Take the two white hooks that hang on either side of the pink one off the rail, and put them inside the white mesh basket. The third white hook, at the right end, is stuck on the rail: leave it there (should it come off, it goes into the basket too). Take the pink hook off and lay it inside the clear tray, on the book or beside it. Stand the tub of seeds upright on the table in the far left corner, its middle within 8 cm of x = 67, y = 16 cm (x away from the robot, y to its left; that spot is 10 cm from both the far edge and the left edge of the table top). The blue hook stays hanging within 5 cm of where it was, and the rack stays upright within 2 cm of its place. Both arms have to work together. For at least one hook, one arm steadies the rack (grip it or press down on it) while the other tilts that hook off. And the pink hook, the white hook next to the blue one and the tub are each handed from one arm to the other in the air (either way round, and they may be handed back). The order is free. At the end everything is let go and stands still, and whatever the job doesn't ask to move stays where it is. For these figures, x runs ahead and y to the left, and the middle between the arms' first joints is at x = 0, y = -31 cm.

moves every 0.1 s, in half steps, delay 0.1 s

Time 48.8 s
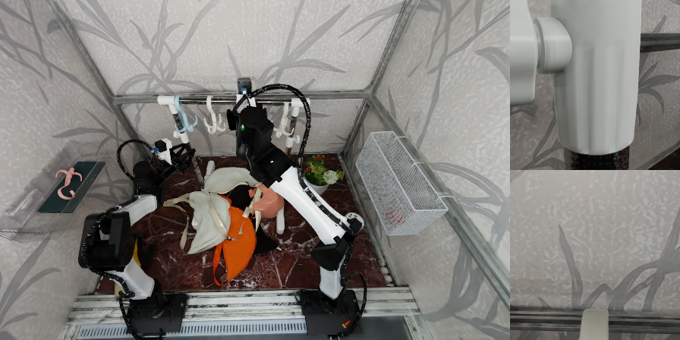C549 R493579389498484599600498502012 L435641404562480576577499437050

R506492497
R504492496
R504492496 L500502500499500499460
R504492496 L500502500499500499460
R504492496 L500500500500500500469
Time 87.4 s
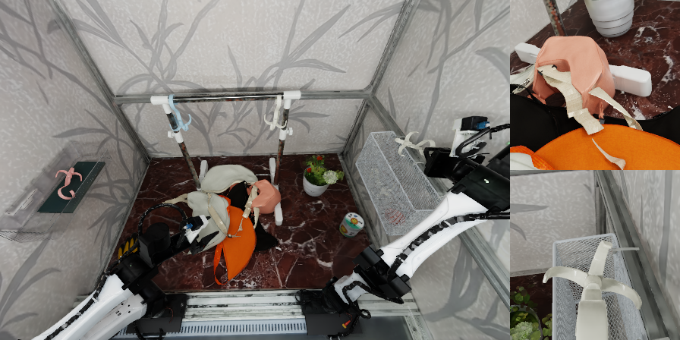C549 R618602354511537592599503487012 L463667332573530561557522420054

R499570528476500500490
R501574528473500500490
R504576528472502499490
R506574529469502499490
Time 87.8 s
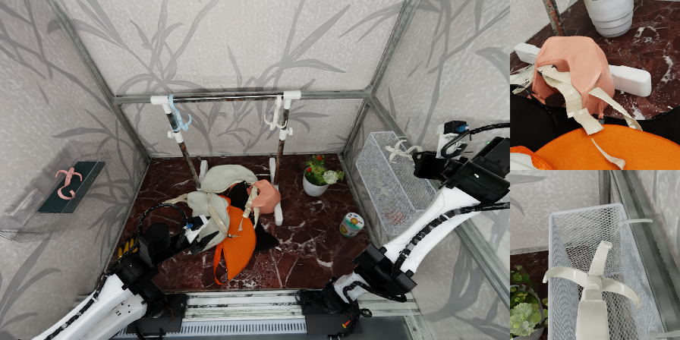C549 R618612359509546588599504488012 L463667332574530561557522420054

R503578530466502499490
R503580532465502500490
R503580532462502500490
R503572530465502500490
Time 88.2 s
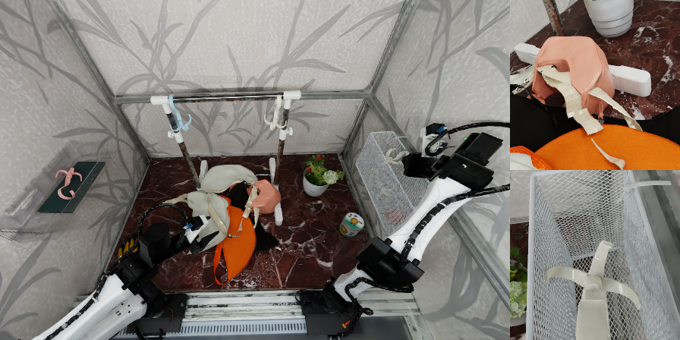C549 R618624365508560580599503487012 L463667332574530561557522420054

R503560524469502499490
R501548514473500497490
R496526504481500497490
R494520503484500497490
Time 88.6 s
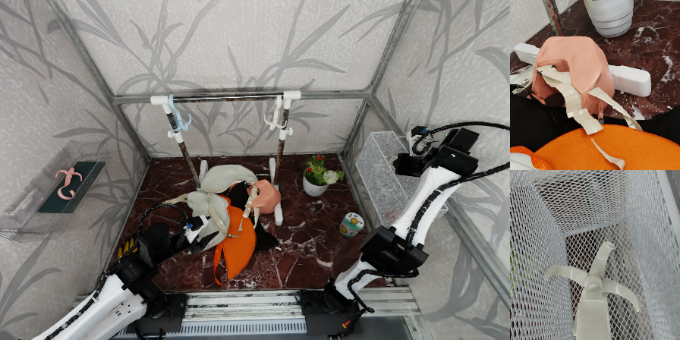C549 R619633370507570571599503487012 L463667332574530560556522420054

R493518502486498498490
R492520506486498498490
R492520506487498499490
R490520505487498499490
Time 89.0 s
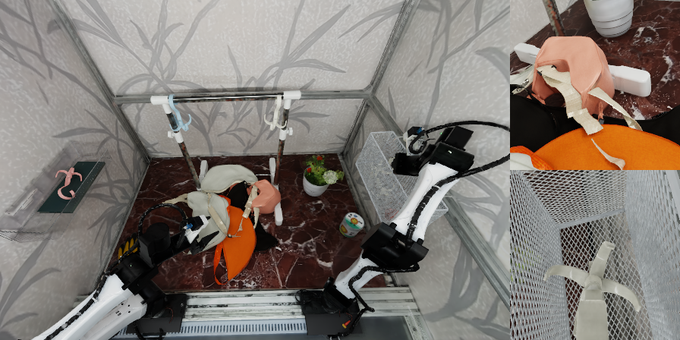C549 R620637372508574566599502486012 L463667332574530560556522420054

R492516503487498499490
R493518505487498499490
R492520503489498501490
R492518500490498502490
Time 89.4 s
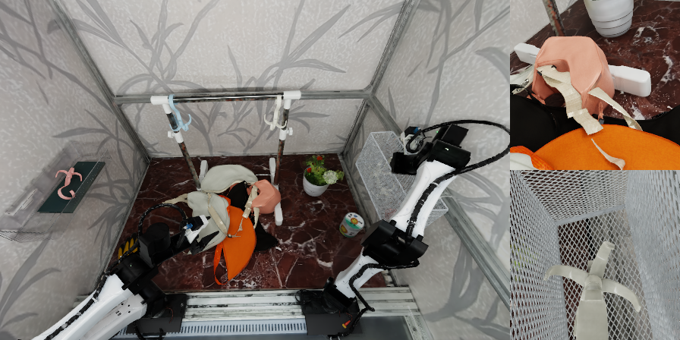C549 R620638373508576564599501486012 L463667332574530560556522420054

R490518499490498502490
R490518499490498502490
R490518499490498502490
R490518499490498502490
R491518498490498502490
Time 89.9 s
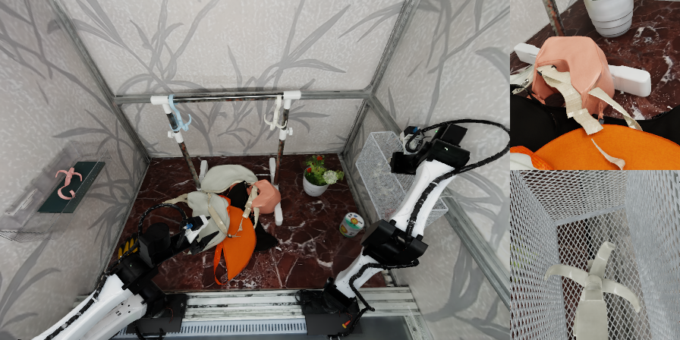C549 R620638373509576564599500486012 L463667332574530560556522420054

R491518498492498503490
R494516497493498505490
R494516497493498505490
R494516497493498505490
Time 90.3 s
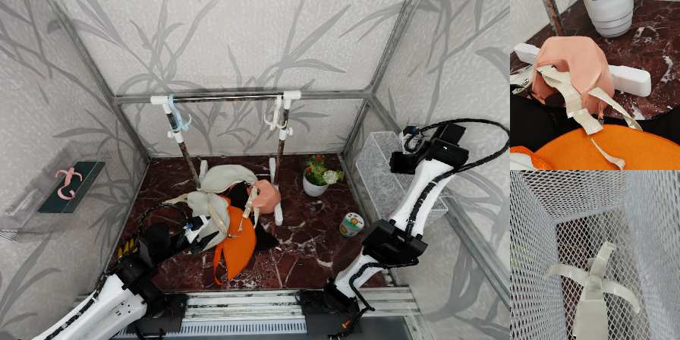C549 R620638373510577563599499486012 L463667332574530560556522420054

R494516497494498503490
R494514497494498503490
R494514497494498503490
R494514497494498503490
R494514497494498503490
R494514497494498503490
R494514497
R494514497
R494514497
R494514497496498504490
R494514497496498504525
